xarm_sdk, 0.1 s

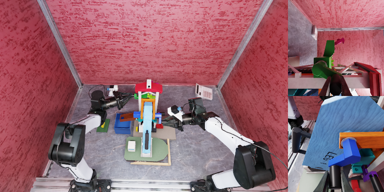R 278 -72 209, 3 93 -36, 100 -3 -1, 19. L 417 122 260, 47 -88 -1, 1 -1 100, 18. Camera -122 37 898, 65 1 -76, 2 -100 1
right.set_servo_cartesian([278.3, -72.2, 209.1, -178.7, -68.6, 86.8])
right.set_gripper_position(167)
left.set_servo_cartesian([416.6, 122.2, 260.1, 90.5, 0.1, 28.0])
left.set_gripper_position(154)

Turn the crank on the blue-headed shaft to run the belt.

right.set_servo_cartesian([271.0, -72.3, 216.6, -177.8, -69.2, 86.2])
right.set_gripper_position(143)
left.set_servo_cartesian([416.4, 122.0, 260.0, 90.5, 0.1, 28.0])
left.set_gripper_position(0)
